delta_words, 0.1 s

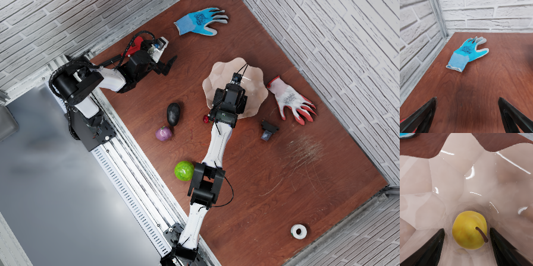R 124 1403 383, 18 80 58, 96 0 -29, 68. L -135 1365 554, 57 44 69, 75 8 -66, 90. Camera 1443, 0 99 16, 100 0 0

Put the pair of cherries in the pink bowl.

R left 11 up 54 near 13 tipaway 4 ccw 1 tipright 1 open 1
